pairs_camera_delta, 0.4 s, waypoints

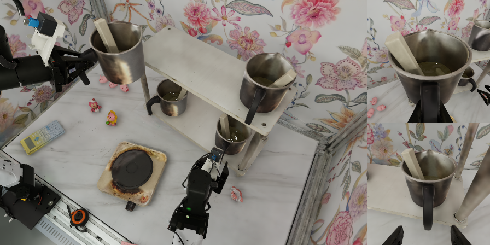R 107 124 760, 43 -52 74, 89 38 -25, 54. L -228 -145 560, 76 -31 57, 59 68 -44, 18. Camera 880, 0 -55 -84

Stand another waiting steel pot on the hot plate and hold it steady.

R: position x=+7 y=-8 z=+12 rotation rx=+0.5 ry=+0.0 rz=-0.1 grip=+1 | L: position x=+15 y=-13 z=+15 rotation rx=-0.3 ry=-0.3 rz=+0.5 grip=-18
